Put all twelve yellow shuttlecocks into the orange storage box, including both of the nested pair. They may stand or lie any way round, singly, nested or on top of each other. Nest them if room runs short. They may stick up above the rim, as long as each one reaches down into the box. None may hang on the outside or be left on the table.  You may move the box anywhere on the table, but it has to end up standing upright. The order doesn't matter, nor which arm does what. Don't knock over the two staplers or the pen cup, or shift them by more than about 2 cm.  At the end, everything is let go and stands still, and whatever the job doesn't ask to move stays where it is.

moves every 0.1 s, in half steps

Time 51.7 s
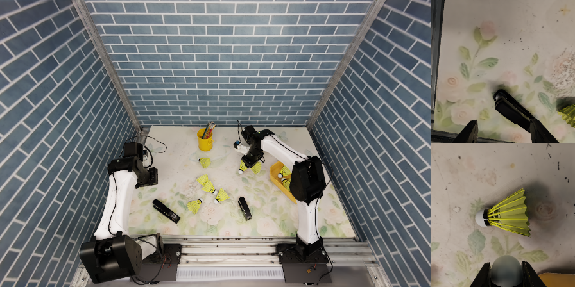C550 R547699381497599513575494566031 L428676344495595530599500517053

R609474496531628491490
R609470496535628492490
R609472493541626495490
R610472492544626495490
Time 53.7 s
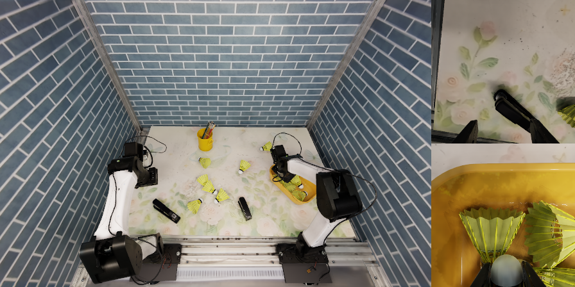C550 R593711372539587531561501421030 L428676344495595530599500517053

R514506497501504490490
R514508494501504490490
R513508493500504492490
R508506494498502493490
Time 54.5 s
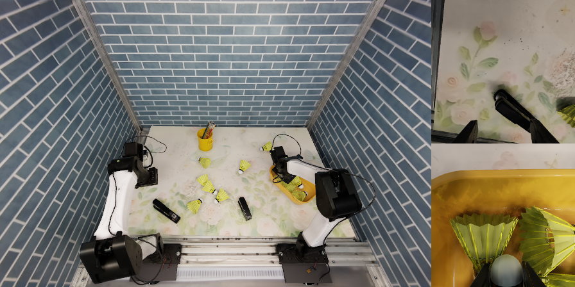C550 R595711372544585530560498420030 L428676344495595530599500517053

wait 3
R499498499500500503524
R496496499500500503524
R484460490499500501521
R471424481
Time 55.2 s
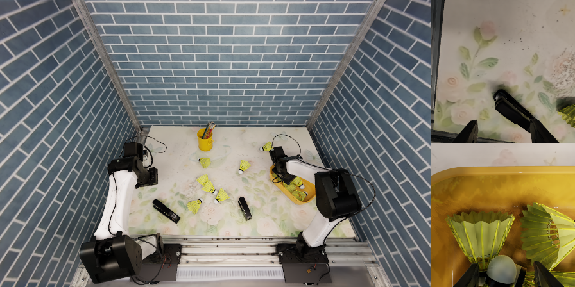C550 R594711371544585529560497420052 L428676344495595530599500517053

R440390487500496503500
R419368495502494504500
R387412505493484510500
R367468506479474516500
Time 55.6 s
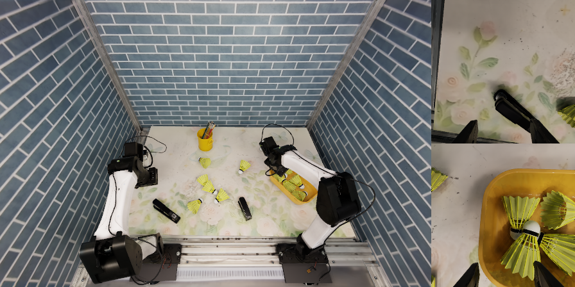C550 R578694374538585536567502425052 L428676344495595530599500517053

R353520506465468522500
R343544508457466528500
R340540511458468529500
R339528512463470531500
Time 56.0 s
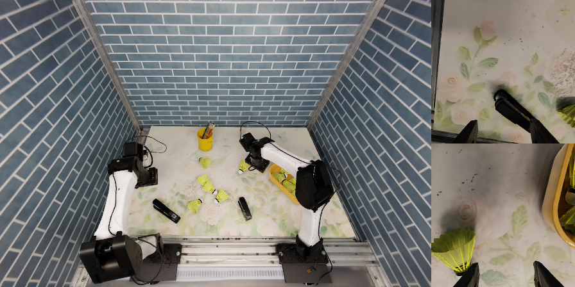C550 R552699380523594527578499438052 L428676344495595530599500517053

R363520507469474523500
R388518498475480515500
R437510487480488509500
R473502482485492505500
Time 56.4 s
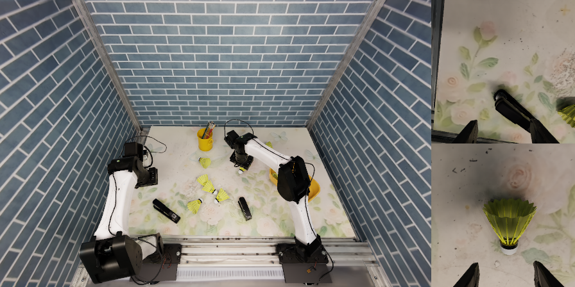C550 R535703382513597521584500446052 L428676344495595530599500517053

R497496483489498503500
R501494490492498503500
R498492493494498503500
R498492496496498504500
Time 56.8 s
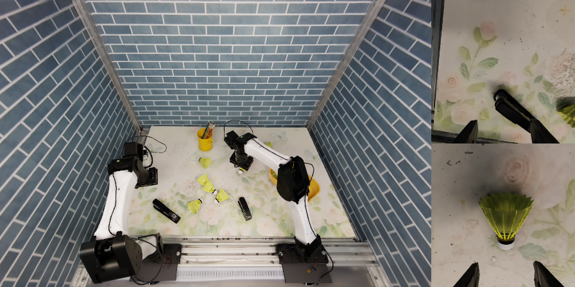C550 R535703381513597518584499446052 L428676344495595530599500517053

R500494497
hold
R499496499
R499496501
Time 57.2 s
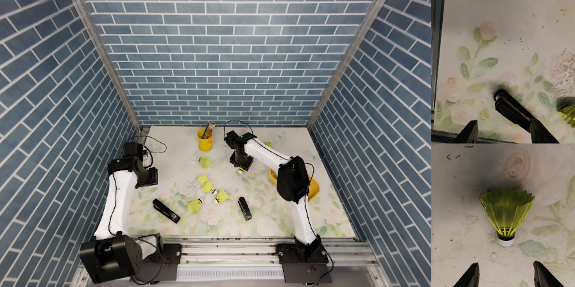C550 R534702380512598517585499447052 L428676344495595530599500517053

R499496501
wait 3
R507516507500504500500
R514534511500506500500
R519562515500508500500
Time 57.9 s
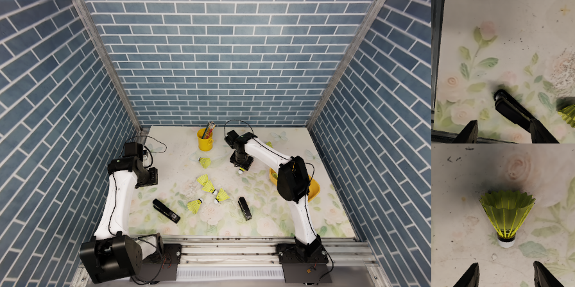C550 R535702380512598517585499447052 L428676344495595530599500517053

R520588514500508500500
R513592512
R505588513
R500566511
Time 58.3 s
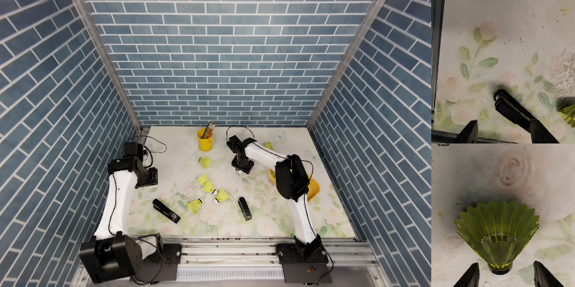C550 R538714382513598516583498444052 L428676344495595530599500517053

R500550508
R500534506
R503526503
R504526498
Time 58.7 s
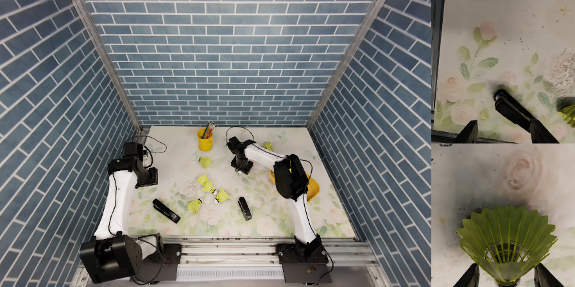C550 R537716383511598518583501444052 L428676344495595530599500517053

R506526494
R506526494
R507526493
R506522494
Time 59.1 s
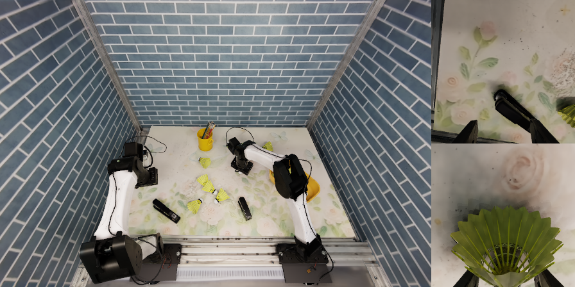C550 R537718383512598517583500444052 L428676344495595530599500517053

R506514497
R503504500
hold
hold
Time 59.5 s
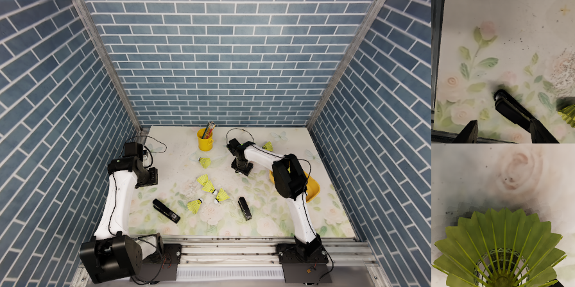C550 R538720383512598516583499444052 L428676344495595530599500517053

hold
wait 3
R499496499500500500460
R499494499500500500460
R497456497500500500466
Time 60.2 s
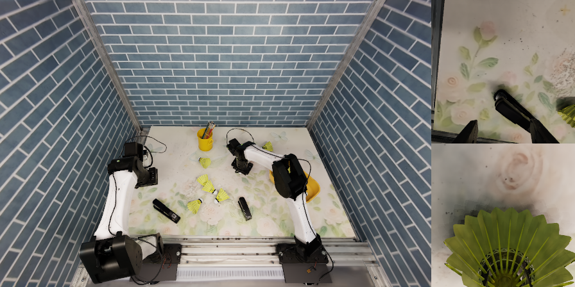C550 R538720383512598516583499444030 L428676344495595530599500517053

R494420494500500500471
R512372487501506501471
R533338479504514501471
R581344461506530497490
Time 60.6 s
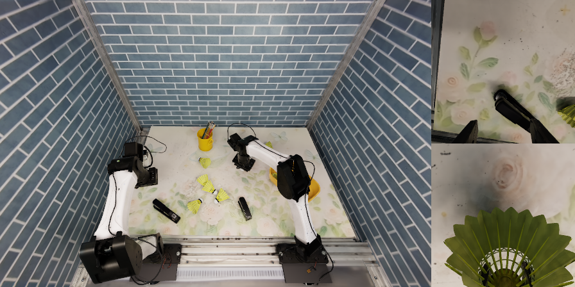C550 R540707381513598515581498442030 L428676344495595530599500517053

R619364451506546494490
R653414441505560489490
R668458434504568484490
R668482434505574483490
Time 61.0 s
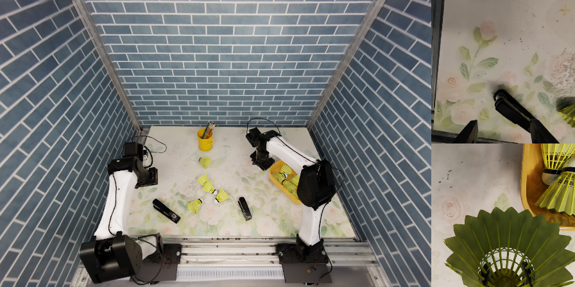C550 R562695373520597511561496420030 L428676344495595530599500517053

R664482441508578483490
R662476450514580483490
R662474450515582481490
R656482447514580480490
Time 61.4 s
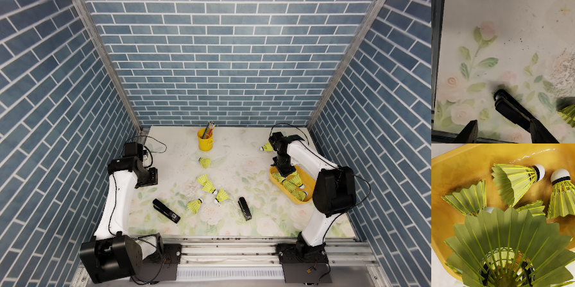C550 R588695364529596501522495403030 L428676344495595530599500517053

R652488448512578481490
R626494457511560483490
R604498466511546486490
R560520483508524488490
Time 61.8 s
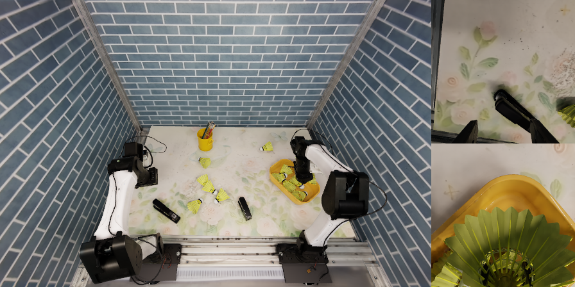C550 R608697356533594492489495401030 L428676344495595530599500517053

R530540495508510491490
R511560505508502491490
R509570511508502491490
R509564517508502491490
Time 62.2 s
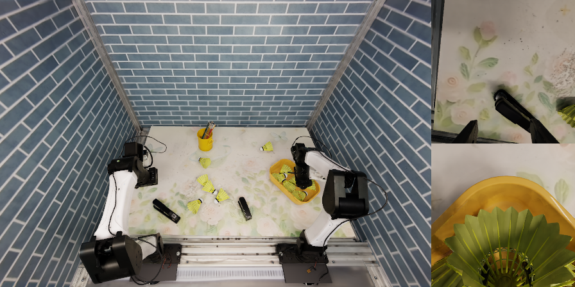C550 R610706354534594491486496401030 L428676344495595530599500517053

R509560517507502493490
R509534517507500493490
R509512514507500493490
R506502511506500494490
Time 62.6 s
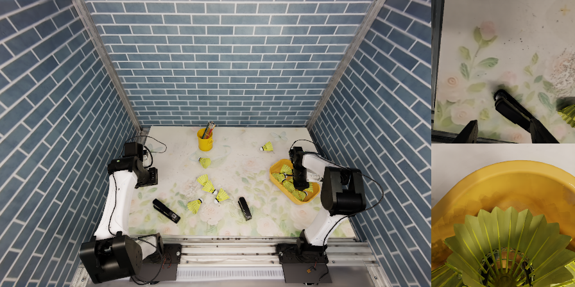C550 R610713356535593493486498401030 L428676344495595530599500517053

R506502506
R504500501
R504500498
R504500498
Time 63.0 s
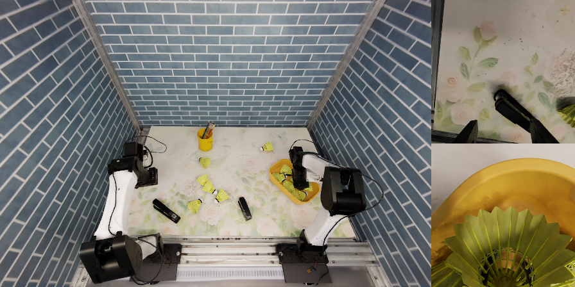C550 R610714357535593495486500401030 L428676344495595530599500517053

R504500498
hold
hold
hold
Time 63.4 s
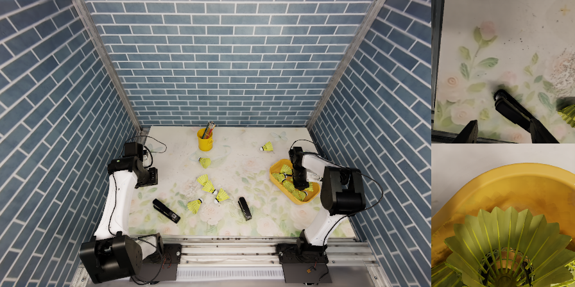C550 R611714356536593494486499401030 L428676344495595530599500517053

hold
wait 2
R499496499500500500524
R497494500500500500524
R484452502500500500521
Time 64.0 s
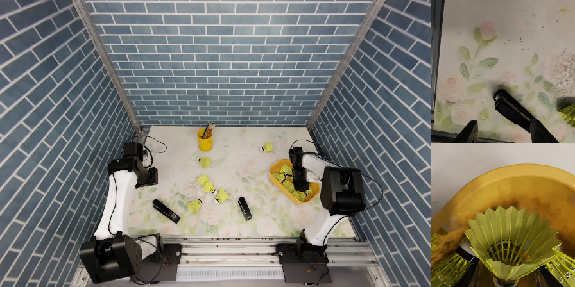C550 R611714356537593494486499401052 L428676344495595530599500517053

R472410506
R450394555504494507500
R437396598509488511500
R425436630512478525500
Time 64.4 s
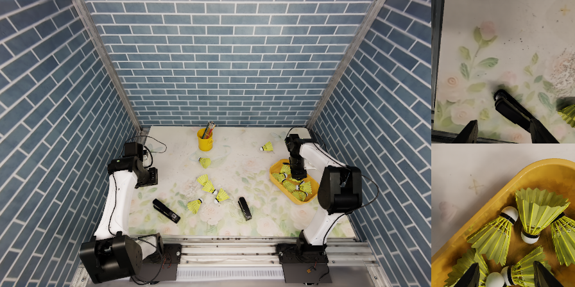C550 R604698370536593502490506401052 L428676344495595530599500517053

R417486639511470538500
R411512642514460546500
R406510656524452550500
R399500672531446549519
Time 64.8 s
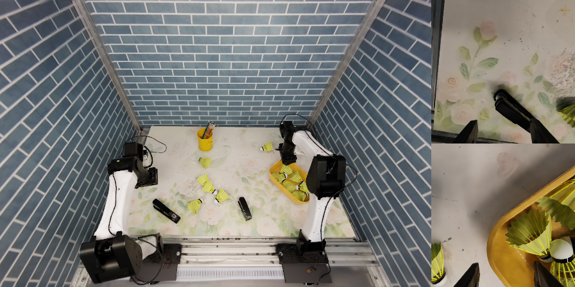C550 R593700392518598513504512401056 L428676344495595530599500517053

R397494681536444546519
R407494658531454535511
R420492631522462526500
R442490578513474518500
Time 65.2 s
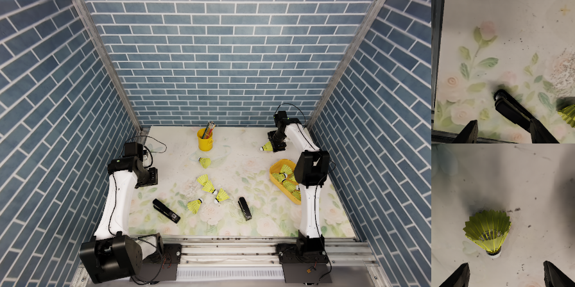C550 R582701417500596528520528406071 L428676344495595530599500517053

R463488533506482514500
R479490499500488508500
R486486500502492507500
R487484507504492507500
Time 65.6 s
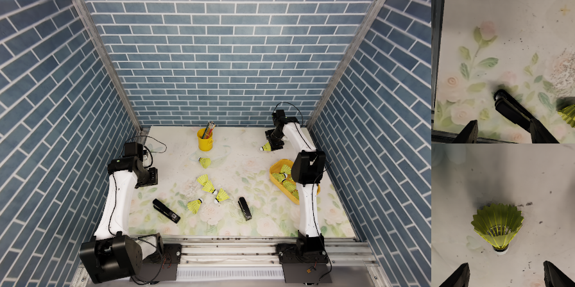C550 R580701418497596527522527406071 L428676344495595530599500517053

R486484509506492508500
R489486512506494506500
R492490509504496504500
R497490509
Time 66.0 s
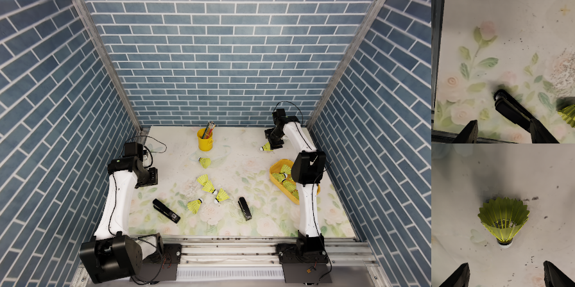C550 R578699419494596529524529408071 L428676344495595530599500517053

R499498504
hold
hold
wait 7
R506520506
